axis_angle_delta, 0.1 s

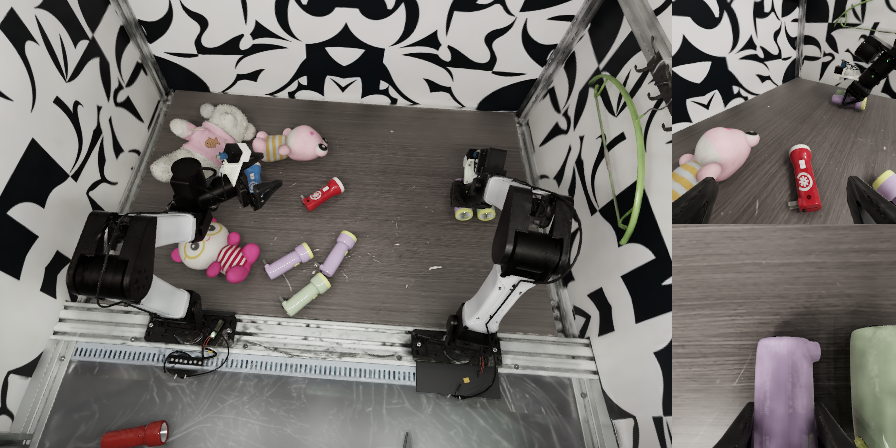R 404 -349 22, 47 1 -89, 0 -100 -1, 36. L 342 157 174, 59 -80 -10, -81 -59 1, 86. Camera -186 -24 918, 47 1 -88, 7 -100 2

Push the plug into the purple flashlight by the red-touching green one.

right position: 0.5 -0.3 -0.2; rotation: -0.62 -0.71 -0.34 1.3; gripper: 1.8
left gripper: 8.7
